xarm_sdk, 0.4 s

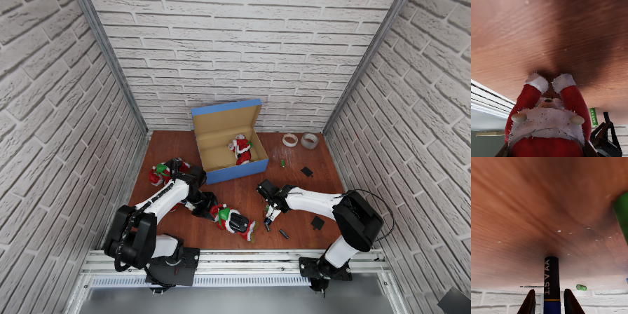R 274 -142 44, 48 -28 -83, 50 86 0, 26. L 163 161 91, -13 -56 -82, 97 -24 1, 48. Camera -135 83 886, 61 1 -79, 7 -100 4
right.set_servo_cartesian([273.9, -142.0, 43.6, 179.9, 33.7, 149.6])
right.set_gripper_position(241)
left.set_servo_cartesian([163.2, 160.7, 91.1, 179.5, 34.8, 75.7])
left.set_gripper_position(436)

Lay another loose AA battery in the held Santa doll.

right.set_servo_cartesian([274.9, -139.9, 36.7, 179.9, 33.4, 149.6])
right.set_gripper_position(110)
left.set_servo_cartesian([163.1, 160.7, 91.1, 179.6, 34.8, 75.7])
left.set_gripper_position(391)
